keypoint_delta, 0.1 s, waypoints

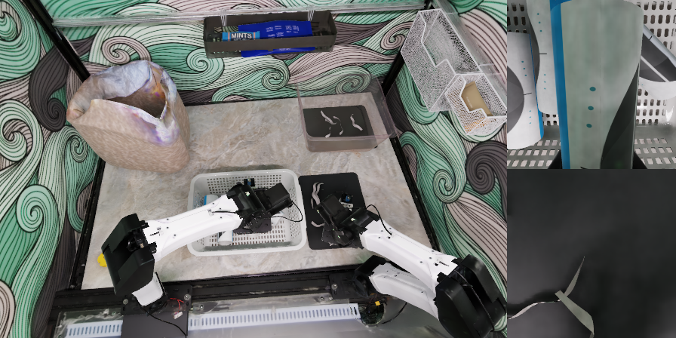R 249 893 255, 10 97 22, 97 -4 -25, 2. L -16 802 265, 1 98 20, 100 -2 6, 40. Camera 919, -1 87 49, 100 2 0

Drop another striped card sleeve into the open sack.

R504410492492494518483497520 L494430495515490513525500514
